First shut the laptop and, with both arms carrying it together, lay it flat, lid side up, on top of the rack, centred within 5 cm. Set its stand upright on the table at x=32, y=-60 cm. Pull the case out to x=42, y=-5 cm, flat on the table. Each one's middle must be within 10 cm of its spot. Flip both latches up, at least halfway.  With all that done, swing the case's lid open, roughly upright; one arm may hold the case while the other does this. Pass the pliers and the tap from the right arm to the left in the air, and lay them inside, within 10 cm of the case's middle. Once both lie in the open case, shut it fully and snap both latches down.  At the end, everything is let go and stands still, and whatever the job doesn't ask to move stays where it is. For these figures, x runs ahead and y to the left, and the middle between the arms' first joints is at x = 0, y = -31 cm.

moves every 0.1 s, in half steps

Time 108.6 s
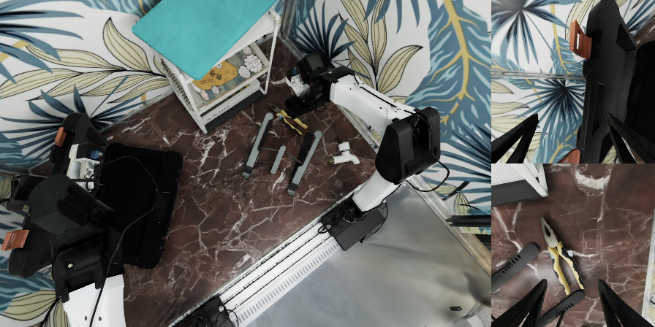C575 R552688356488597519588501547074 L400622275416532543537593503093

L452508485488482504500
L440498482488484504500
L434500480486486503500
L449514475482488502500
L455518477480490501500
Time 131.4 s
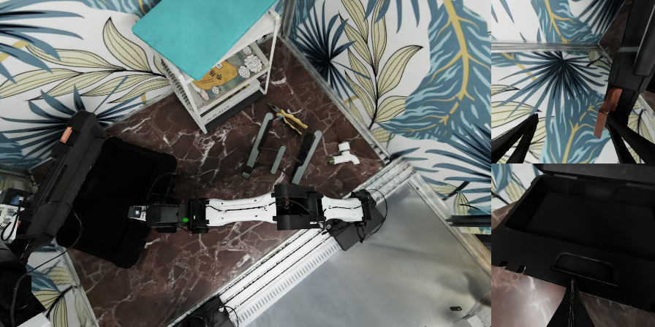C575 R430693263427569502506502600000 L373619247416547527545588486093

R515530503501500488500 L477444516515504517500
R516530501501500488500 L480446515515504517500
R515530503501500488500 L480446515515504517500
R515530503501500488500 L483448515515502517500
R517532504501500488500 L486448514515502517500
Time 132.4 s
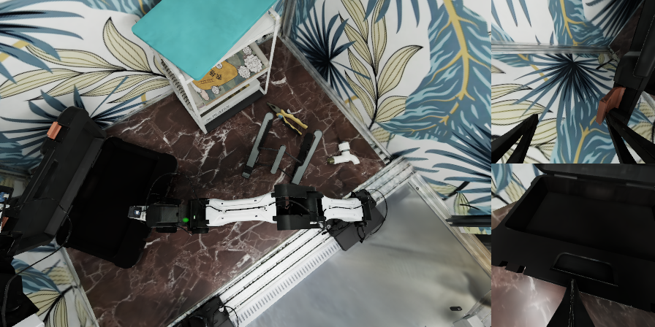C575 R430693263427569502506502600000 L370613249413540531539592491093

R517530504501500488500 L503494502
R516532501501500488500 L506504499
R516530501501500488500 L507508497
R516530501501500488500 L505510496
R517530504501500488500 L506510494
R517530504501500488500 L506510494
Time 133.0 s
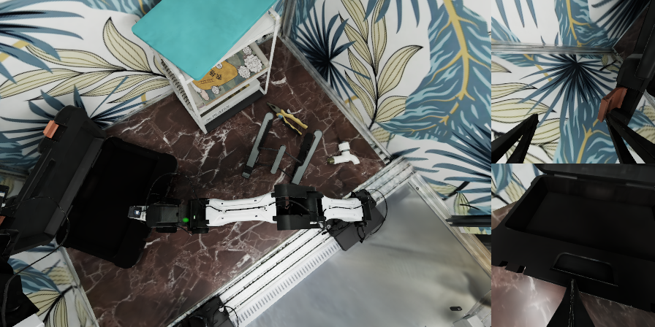C575 R430693263427569502506502600000 L369611249413537531537593493093

R517532504501500488500 L503510495
R516532501501500488500 L503516495496500495500
R516530501501500488500 L501522498494500494500
R516530501501500488500 L501524498494500494500
R517530504501500488500 L501522498494500494500
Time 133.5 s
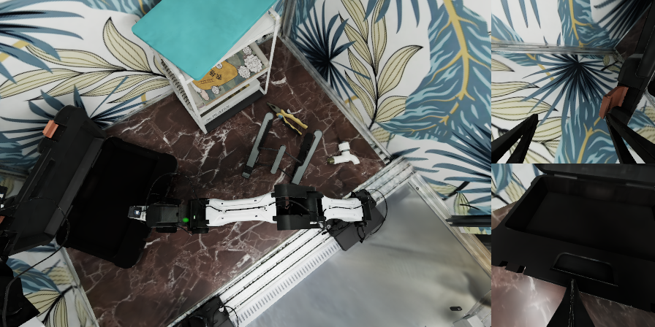C575 R430693263427569502506502600000 L370610249412536532536593493093

R517530504501500488500 L501520498494500494500
R516532501501500488500 L501516498496500495500
R516530501501500488500 L503514499496500495500
R516530501501500488500 L500512500
R517530504501500488500 L500512500
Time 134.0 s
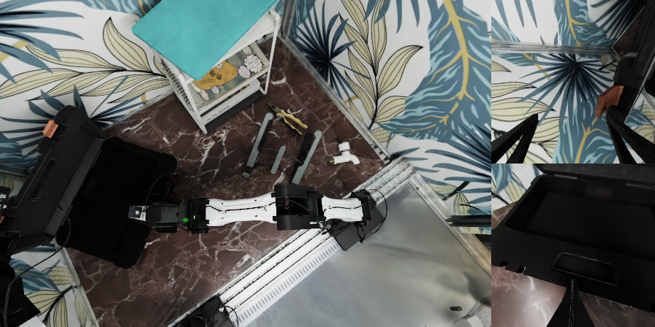C575 R430693263427569502506502600000 L370612248413538531537592492093

R517530504501500488500 L500508500
R515530503501500488500 L499504502
R516530501501500488500 L498504503
R516530501501500488500 L498502503
R516532501501500488500
R517530504501500488500
R523502501501500488500 L507494497
R530472498501500488500 L516488491
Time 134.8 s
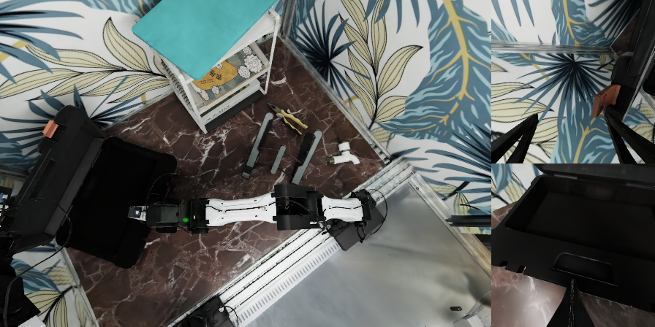C575 R430693263427569502506502600000 L370613248413539531539592491093

R533462498501500488500 L519484489
R547438502501500488514 L533478483
R554414505499500490508 L545472480
R554388505499500494505 L554468476
R542352513498502511509 L564474473
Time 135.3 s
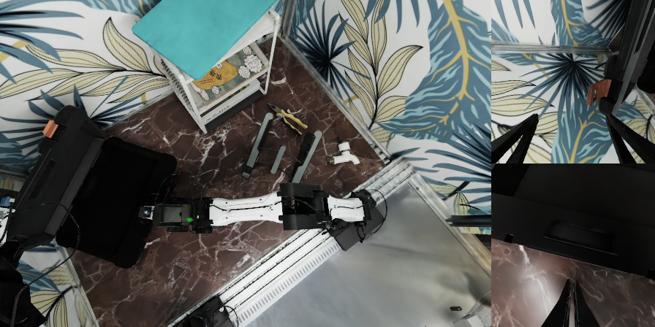C575 R442697264441581504506500600009 L376611246413539531539592491093

R514340512497502522512 L546484478
R494352508497502527507 L529492486
R498358513497502527500 L533494483
R520364523496504521500 L551496479
R540356537494506520510 L548494482
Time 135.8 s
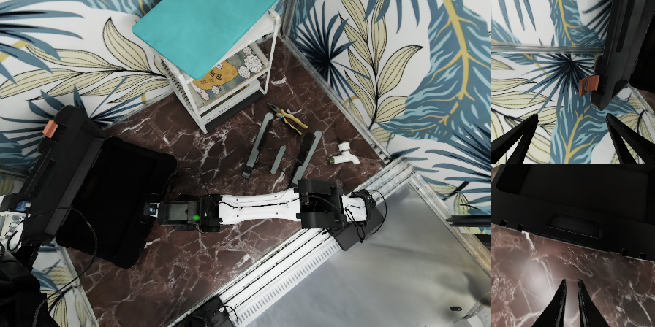C575 R450690266444583505508500600021 L384611245414540531539592490093

R520354531495506526510 L532486481
R522358532494504527506 L513488485
R529370532494504523500 L507496490
R548386540492506516508 L506498492
R551382542492506516508 L504498493
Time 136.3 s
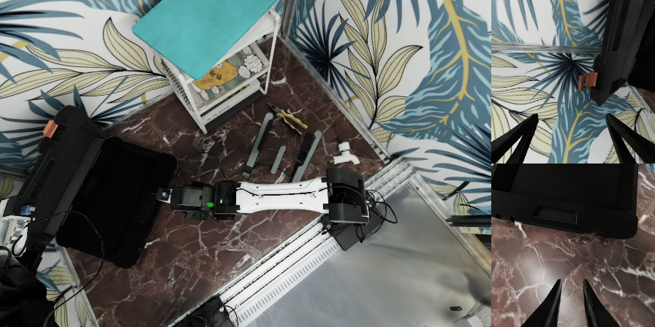C575 R461682275447585507514500599034 L386609243413539531539592491093

R554382546491506518505 L506496494
R530392527493504522500 L505494496
R530400523492502519508 L504494498
R537406527493504517507 L503496499
R553410533492504516500
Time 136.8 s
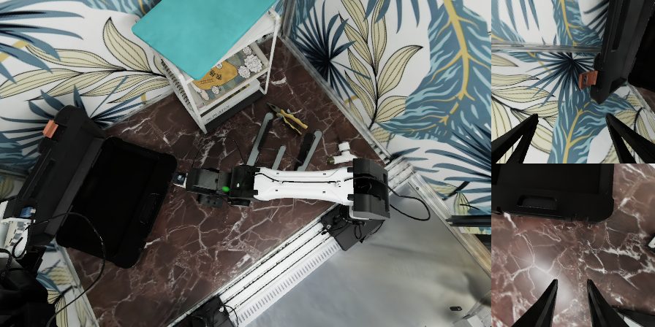C575 R473679283452587508520503598044 L386609242413539530538592492093

R535406526494504520500
R532404531494504520507
R535410531495504518507
R552418537494504516500
R535420526496502517500
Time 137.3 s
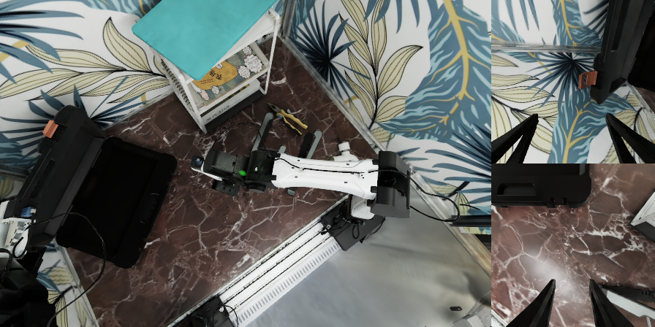C575 R485676292457590508529505596050 L386609242413539530538592492093

R536418529498504518508
R538420530499502519508
R553424536499504516500
R533422529499502519500
R532424531502502518507
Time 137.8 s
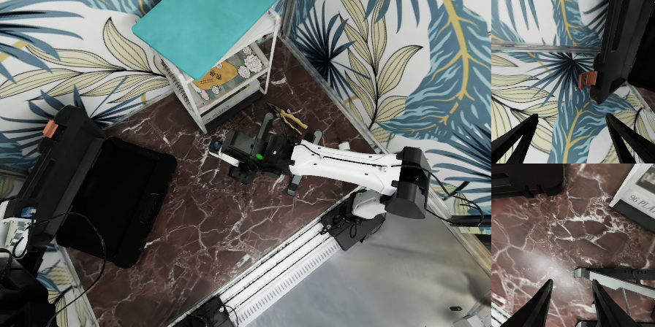C575 R496675299461592509536506593058 L386609242413539531538592492093

R538430530501502517507
R553434536500504514500
R536430529502502518500
R535432531505502518509
R538438533503502517509
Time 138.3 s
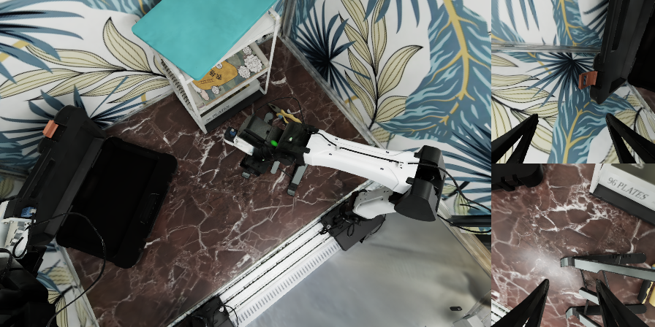C575 R508674307466594510544506590071 L386609242413539531538592492093

R551442539503504514500
R534440532503502517500
R532444531506502516500
R534448535506502516500
R546452546506504513500
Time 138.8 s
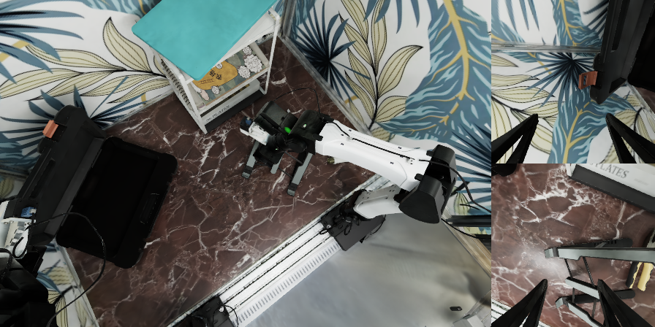C575 R520675315471595510551506586073 L386609242413539531538592492093

R530448537506502516500
R526450537509500516500
R528456541509498516500
R539460553510500514500
R526456544510500517500
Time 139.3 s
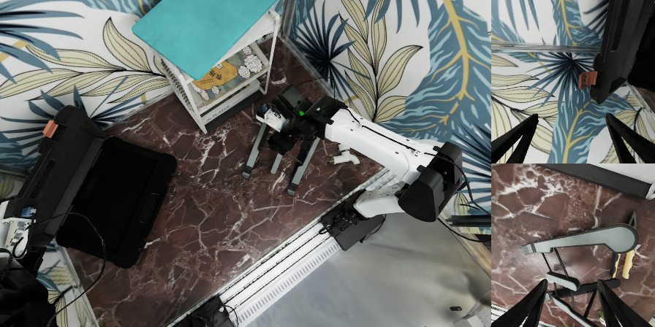C575 R532677325476596511559506581073 L386609242413539531538592492093

R520464542510498514500
R520474545508498513500
R530484556508500510500
R519482547508498510500
R515488546511496509500
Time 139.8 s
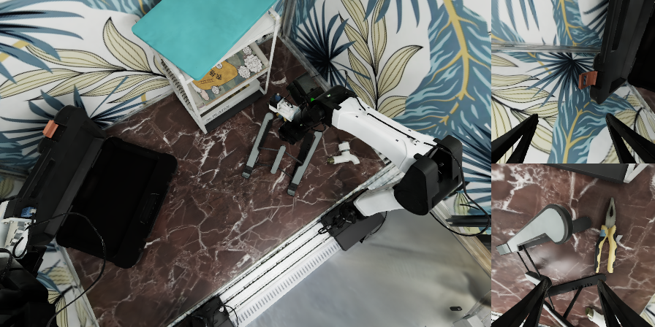C575 R541681333480597510563505577073 L386609242413539531538592492093

R516490552511496509500
R520496559512498508500
R514490555512498511500
R504484548514496512500
R499480545517494511500
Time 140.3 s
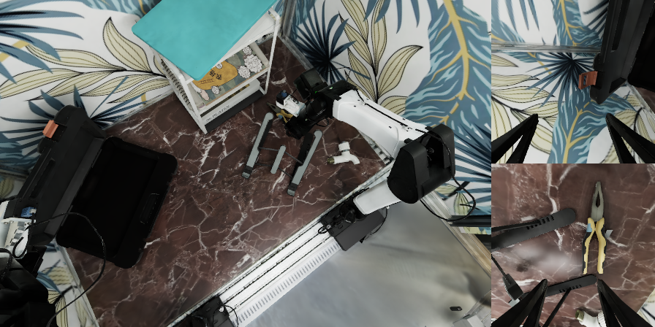C575 R548687339484598508566505575073 L386609242413539531538592492093

R499482545515494510500
R500482543515496510500
R497478541515496510500
R493472539517496511500
R492470538517496511500
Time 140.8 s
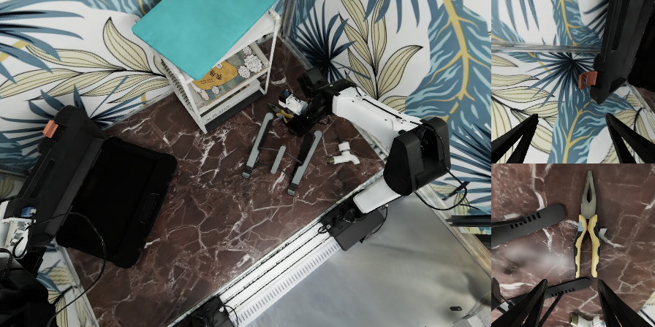C575 R552691342486599507566505575073 L386609242413539531538592492093

R492470538517496511500
R492472538517496511500
R492472538517496511500
R489468534517496511500
R486464532517494511500
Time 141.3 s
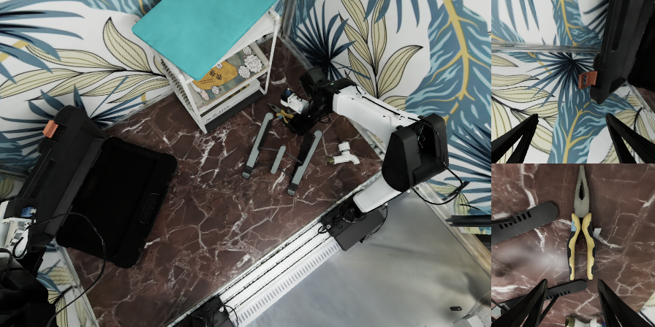C575 R554693343486599507567504574073 L386609242413539531538592492093

R484460528517494511500
R482460527517494511500
R482460527517496511500
R482460527517496511500
R483462525517496511500
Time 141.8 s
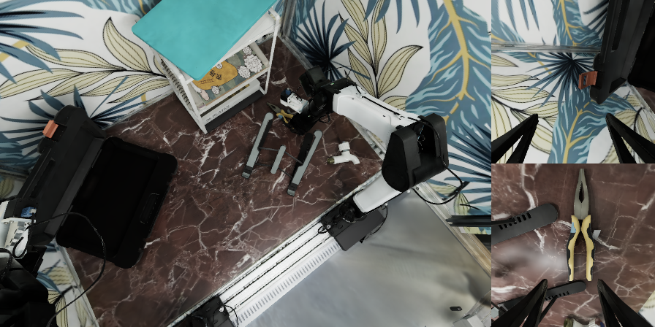C575 R553692344486599508566504575073 L386609242413539531538592492093

R484462523515498510500
R486466517511498509500
R489474512507500507500
R494488506
hold
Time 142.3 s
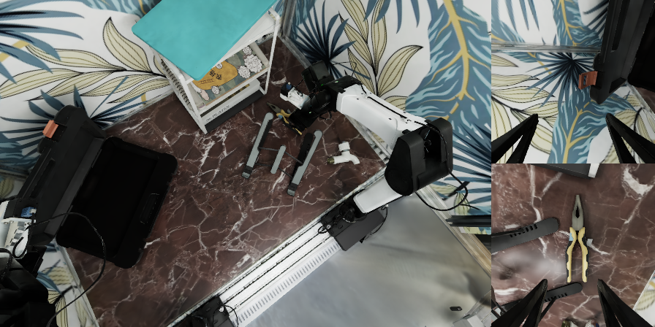C575 R551688347481597514565502576073 L386609242413539531538592492093

hold
hold
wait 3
R499530509 L513512509506500487500
R496558517 L529524517511502476500
R495568518 L533526520512502475500
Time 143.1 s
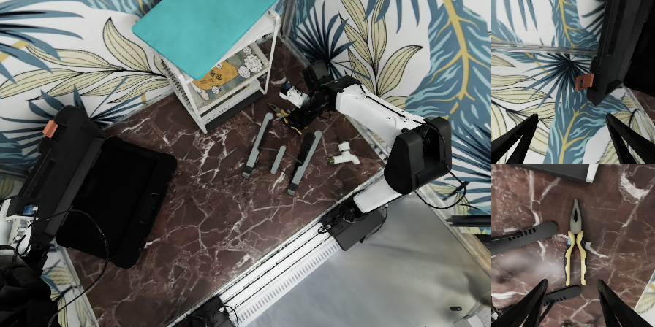C575 R551689349480597515565501576073 L388610244415542532542590494093

R494586516495498497500 L543532519515502467500
R495592511 L552536520517502461500
R492586512 L561540524521502454500
R493582507 L565546525522502450500
R496558502 L568550524520502448495
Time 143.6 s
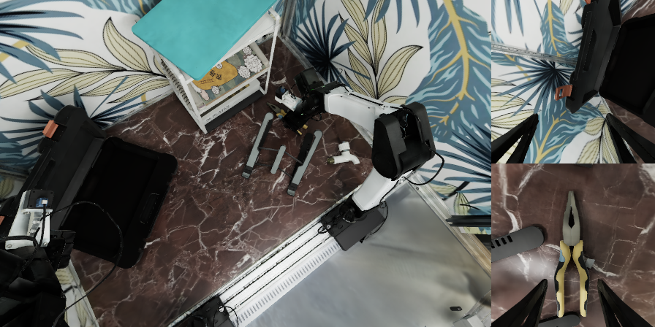C575 R549701353481597514565502576073 L398617249426555539561579504093

R498540496 L570552525521502447495
R501528491498498499460 L571550526521502447493
R503528488497498498460 L571548526521502447500
R504528486495498497460 L570550528521502447495
R506528484493498496460 L572552529520502446500
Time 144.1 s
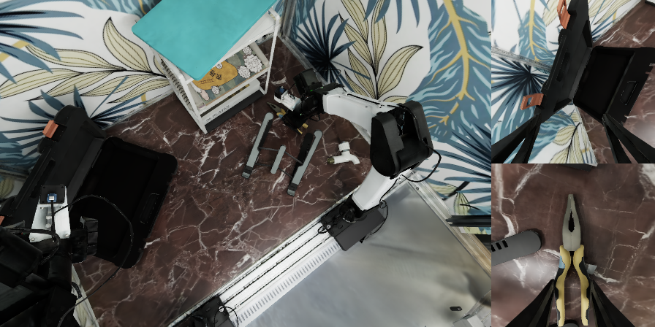C575 R548702354480597516565501576051 L410624256445567549581557513084

R506528484495498497460 L575556528518502445495
R506528484495498497460 L576552530520502446500
R507496486495498497490 L573548527518502447495
R510466485493498496490 L570540525519502450500
R508458484493498496490 L556520521518502462500
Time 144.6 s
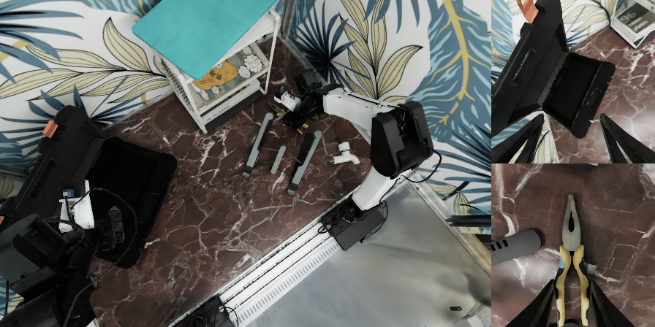C575 R548702354480597516565501576051 L421634261465575556594531517077

R506428484496498499490 L550510522521502466500
R499400490499500504490 L549506521521502468500
R493378496504500508490 L550506522521502468500
R480370491505500518490 L552508523520504467493
R473378479500502524490 L551506525520504467493
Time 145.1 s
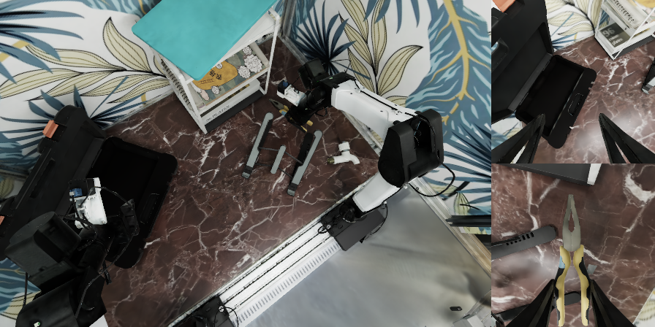C575 R549688351478597513564504577051 L430639266481575563598508520073

R467388466496502531490 L551506525520504467500
R463392458492502533490 L552506523520504467500
R459390458494502537490 L552504523522504467500
R454386457495502540490 L550504522522504467500
R449388454495504543490 L552502523522504467493
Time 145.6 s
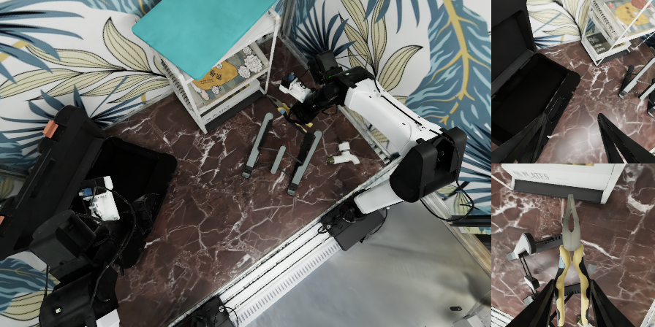C575 R544674343462592509563519575051 L438644270496572570597486520069

R445390449493504546490 L554500524523506465493
R446400452493504543490 L549496523521506468500
R436410445490502547490 L549496523522506464500
R430422439488502547490 L552496527523506462500
R437438446488502543490 L546494521521506468500
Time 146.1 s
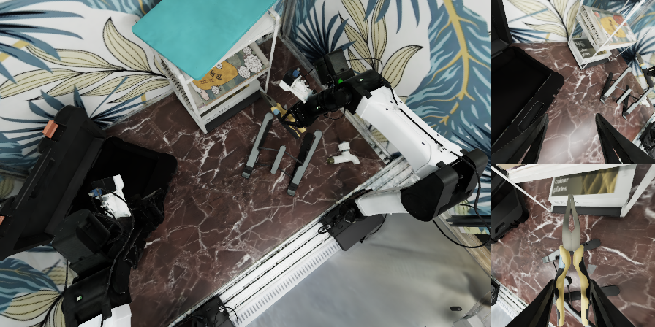C575 R535662334443582505559537572051 L446648274511564576592464517064

R431450444485502543490 L546490521522506467494
R426456445483504547490 L547486524523504465494
R434458455489504541490 L540484520522504471500
R429460452487502544490 L540484520521506468500
R426458453486502546490 L540482520522506467500
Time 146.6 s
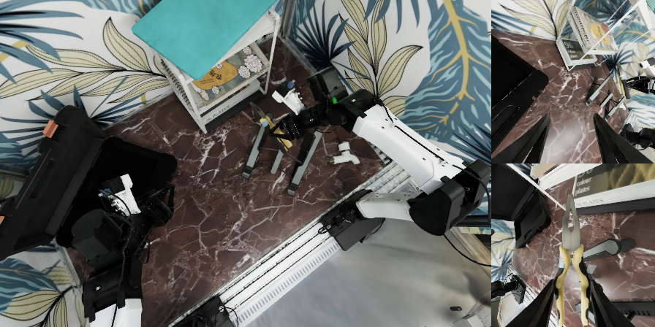C575 R526662323430571497553555564051 L453650277523554581583445514059

R432460457488502543490 L537482517520506470500
R431458452484500545490 L539484517520508467495
R428452449483500547490 L539480517522508464495
R437450458487498544490 L534482513518508469500
R431444452484496545490 L537484513518510466500
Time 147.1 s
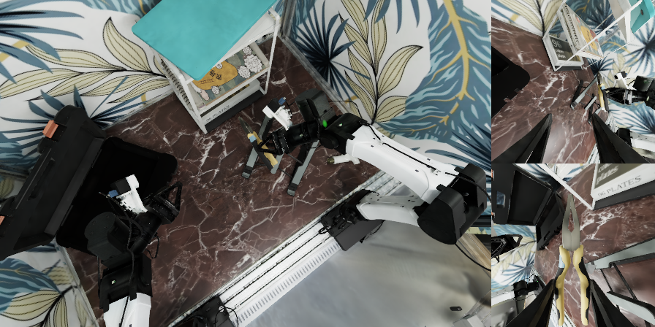C575 R516665312419558489544572553051 L459651280533542585569428508055

R428438449482494548490 L538482516520510463500
R439438459487494544490 L533488512516510470500
R436432455486492546490 L533490512513510466500
R429426455484494549490 L533482512517512463500
R437428460488494543490 L528482509515510471500
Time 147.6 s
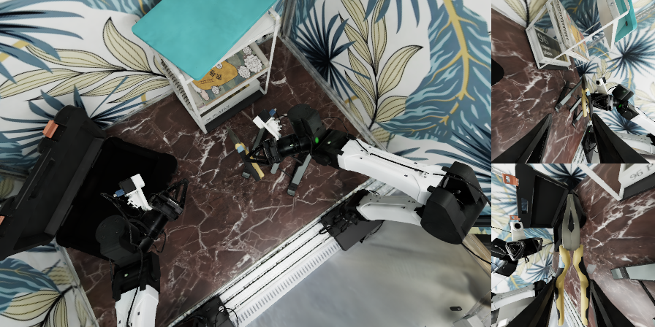C575 R506664301411541480530586541051 L464651282543527586552415501055

R435428454484492545490 L529484507512512467500
R432428457479492546490 L529476507515512464500
R442438464483492539490 L526480505513512470500
R445438460483490539490 L525484502511512469500
R447428464485494540490 L522476503512510472500
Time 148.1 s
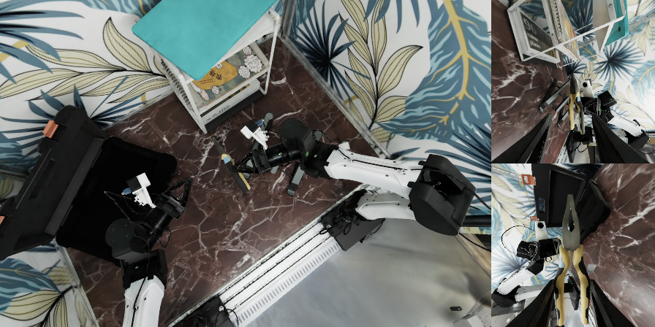C575 R496661293407524472516595528051 L468650283551514585534406495055

R448428463487494542490 L522478500512510472500
R461436472491496535490 L517482499509510480500
R469436482492498533490 L514480500509508482500
R473438487495500533490 L513482499507508486500
R471442485496500531490 L514488497507508486500
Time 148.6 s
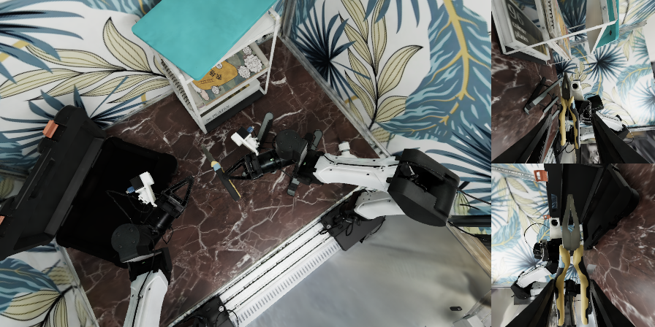C575 R490658286407510466504598517051 L470648284555503584520402491055

R476448486497500527490 L511492498505508489500
R479450488498502525490 L509494497505506489500
R482450491499502526490 L509492497504506491500
R482452491499502526490 L509494497504506491500
R482456491499502523490 L508496498503506492500
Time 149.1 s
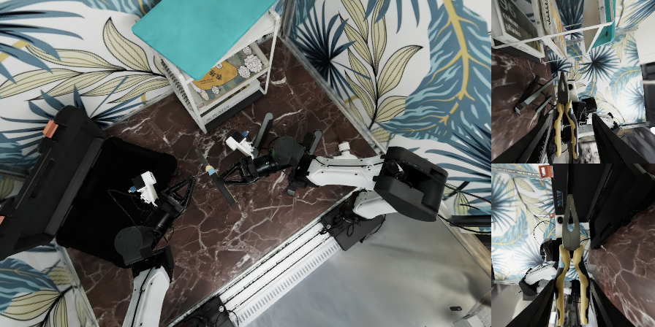C575 R487657283407503464499599512051 L471647284556498583512401489055

R487456494500502522490 L507500497502506494500
R489458498504504519490 L507500497
R493458503505504518490 L505502496
R493462503505504518490 L505504496
R493464503506504516490 L504506498
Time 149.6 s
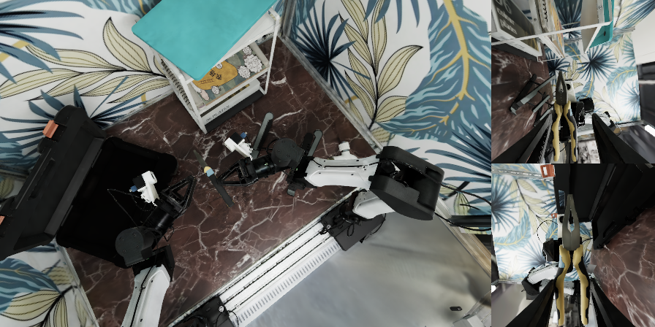C575 R486656282407500463497599510051 L471646283558496582510401488055

R493464503506504516490 L504506498
R496468502507504514490 L503504499
R496472502504502512490
R496478502503502509490
R497486501503500507490
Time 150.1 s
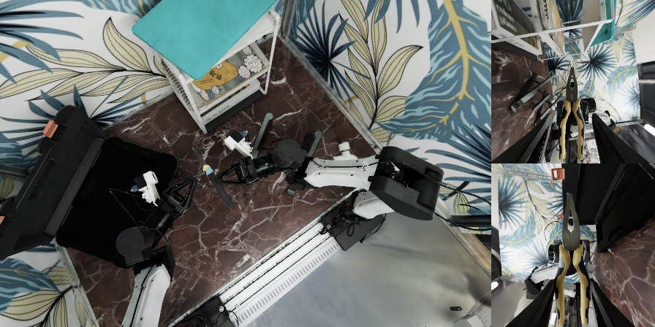C575 R485652282407495465491599512051 L472647283558496581509401488055

R497492501
R497496501
hold
hold
hold
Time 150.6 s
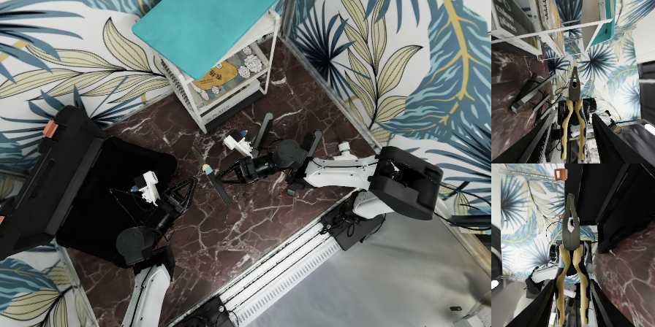C575 R485651282407494465489599513051 L472647283558496581510401488055

hold
hold
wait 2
L521496519503488499500
L545492537506476499500
L542492538506476499500
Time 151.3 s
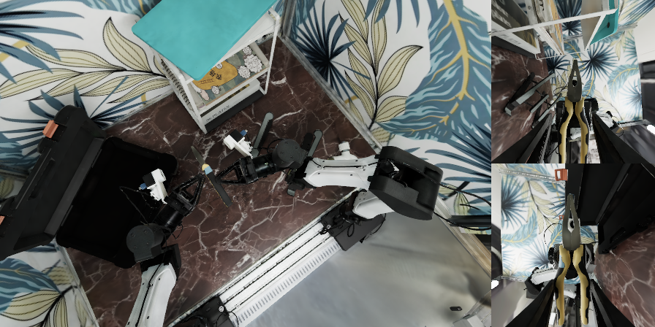C575 R485651282407494465489599513051 L479647285558495581510401487055

L526488544506472499500
L509486552506468499500
L502486554506472499500
L504480551506482499500
L493482536506486499500
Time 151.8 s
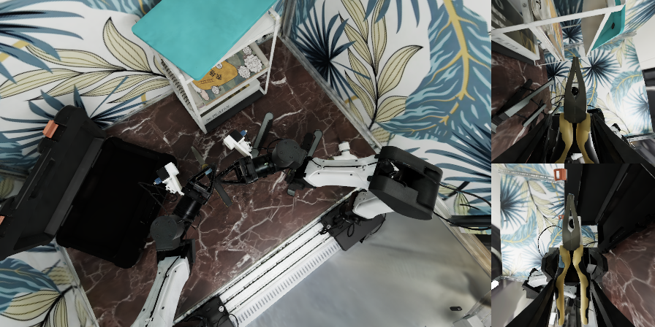C575 R485651282407495465490599512051 L484647293549495587511401488055

L490484522504490501500
L489486512504492501500
L491486511504494501500
L493486510503496499460
L493486510503496499460
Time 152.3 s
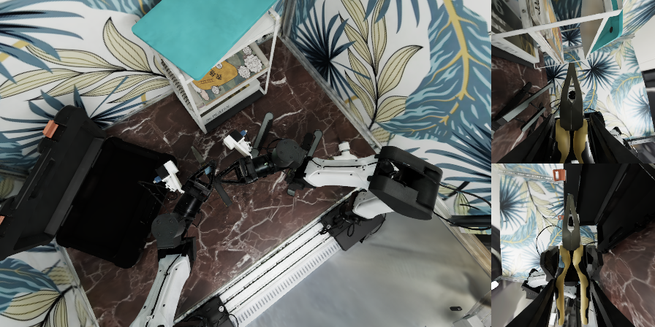C575 R485652283406495465490599512051 L484646294547494588511401487047

L494490508503498499460
L494490508503498499460
L496490507501498498460
R502498497500500500524 L495490504
R502500497500498500524 L496492502
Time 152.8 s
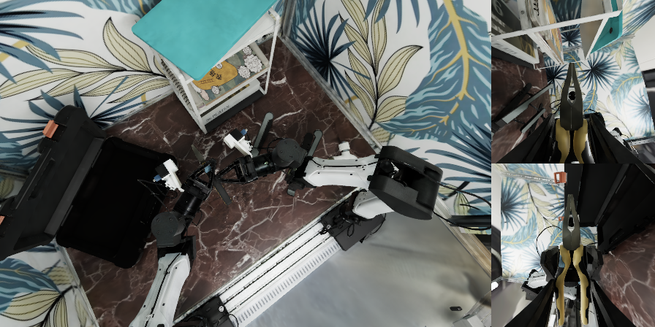C575 R485651283406494466489599513063 L484646295546494589512401487047

R502500494500498500522 L496492502
R503504499 L499492497
R502506501 L501492496
R502506501 L503492495
R530508513 L488496471502500504490
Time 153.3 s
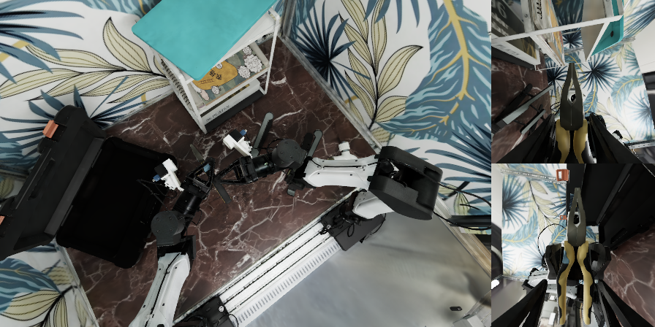C575 R485650282407493465488598513074 L483646296545495589511401488047

R558510522499502494500 L474498446501500506490
R584514530497502493500 L465502423502500508490
R569514522497502493500 L471500435502500508490
R567522516492504487494 L477506437499502516490
R571530516487508479494 L476516436493502522490
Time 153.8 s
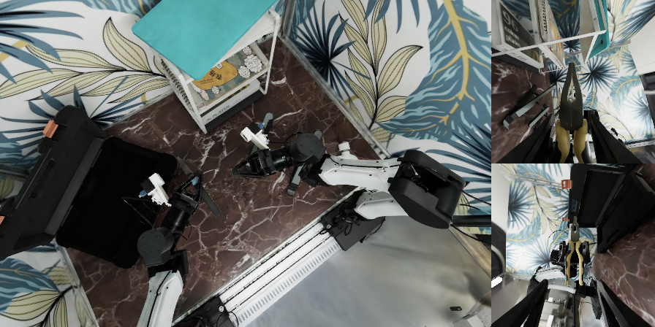C575 R497649287406494468489598514070 L476645286542496591515402488047

R585536521483514474500 L469526424489500527490
R586540529480524469495 L457532423487496534490
R580554527472528462500 L456544425481496543490
R573570525467532456495 L456554432476496547490
R567582526464536454500 L457562438472498549490
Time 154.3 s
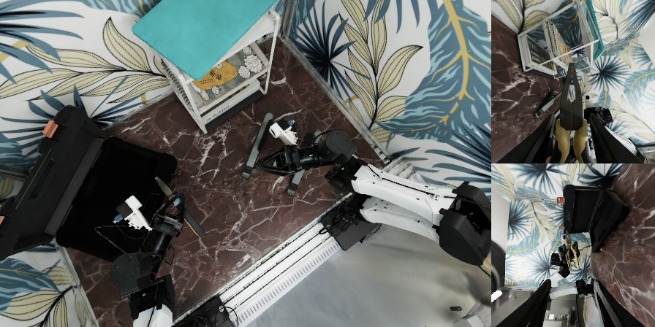C575 R513648292402502482501600509062 L464645273533508594538408494047

R564594523461540450500 L458566448469500549490
R564602523458542448500 L457558457469502549490
R564602523458542448495 L457540464474502550490
R565604525458544448495 L457528467475504551490
R567600523458544448495 L459524468475502551490
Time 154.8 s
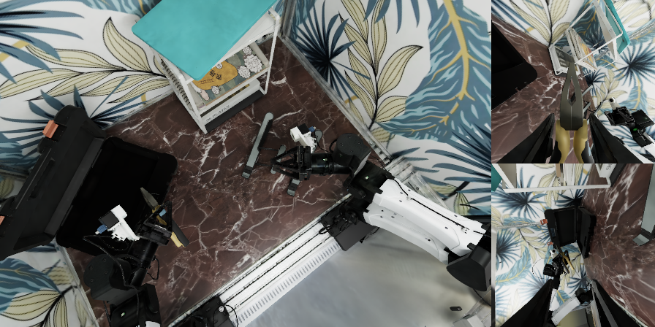C575 R524656295402522503522597490057 L453651268522531593563423510047

R566592520458544448500 L456522468475500551490
R567578518459544451500 L456520465474498550490
R567562518462544453500 L456518465474498550490
R571554516464544454500 L455512467473498552490
R576554512465544452500 L455510467473498552490
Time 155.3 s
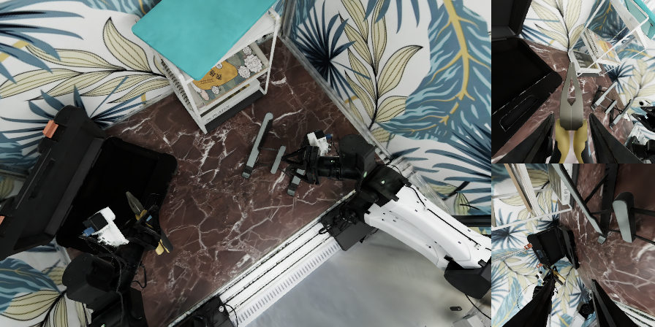C575 R535664297413546518539586467055 L443652264507547588582447522047

R581554509465544452494 L447514472469498549490
R585556506465544452494 L439520473468498548490
R586554505465544452500 L428532485463498545490
R587552503466544453500 L420542494462500542490
R570542499472534462500 L440536496470502530490
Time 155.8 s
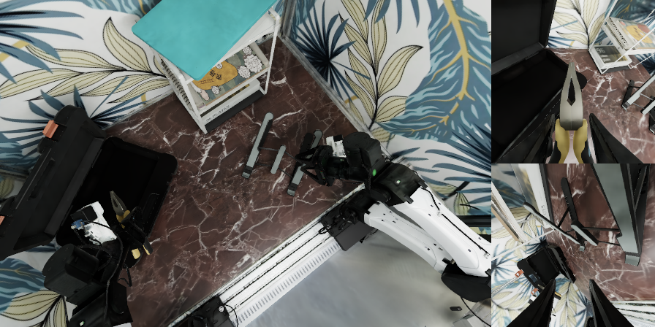C575 R547667299430566528546571447049 L429655263489561578592476531047

R566544499474532463500 L441540499473504525490
R564544497473530465500 L440540503474506524490
R566538499475530466500 L432544512473506523490
R567534501476532467500 L430550515474506521490
R566534499477530466500 L433554513476506518490
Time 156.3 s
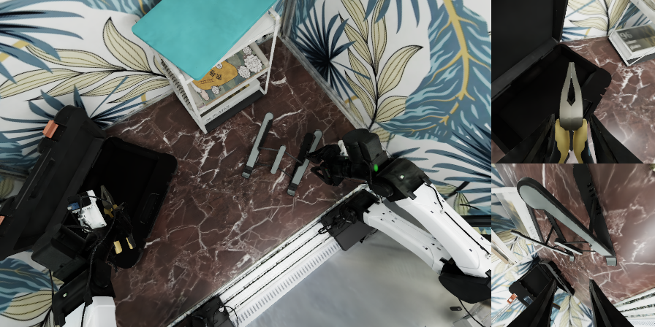C575 R555671300446579529547557433049 L416664266481571568594493533047

R567534497476530464500 L433556513477508516490
R567534497476530464500 L434558516480508515490
R566532499475532466500 L434558519483508515490
R566530499475532466500 L436560517483508515490
R566530499475532466500 L438562514484508513490
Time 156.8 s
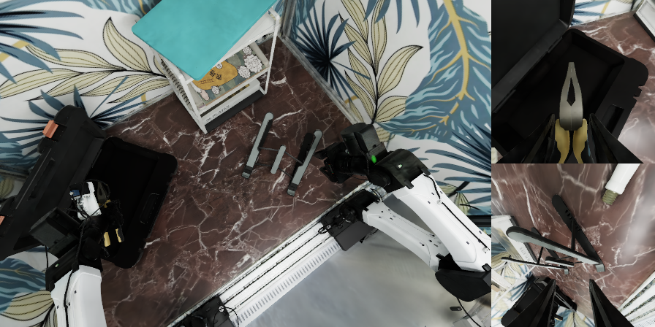C575 R563674301463589527544542421049 L403678270478578558595503531047

R566530499476530464500 L440566510484508513490
R564530497476530464500 L443568510484508513490
R563528499477530466500 L454572508488508511490
R560526500478528468500 L463568504490508508490
R554522498481526471500 L473560501494506506490
